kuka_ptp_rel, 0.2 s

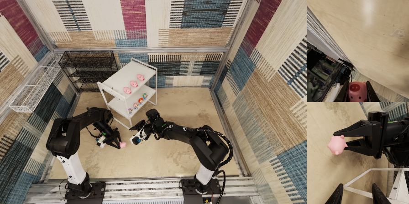R joints 41 98 55 5 -37 -85, 269 58 138, 8 87 -49, 56 37 74, 46. L joints -14 108 70 -76 40 -94, 217 142 87, -47 -55 -69, 87 -16 -46, 24. Camera -117 -60 898, 63 -1 -78, -3 -100 -1

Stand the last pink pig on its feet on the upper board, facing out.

R: PTP_REL {A1 1.01, A2 0.70, A3 -0.40, A4 1.21, A5 0.07, A6 -1.11}
R: GRIP(44.5)
L: PTP_REL {A1 0.53, A2 -0.29, A3 0.45, A4 0.99, A5 1.40, A6 -4.00}
L: GRIP(17.4)
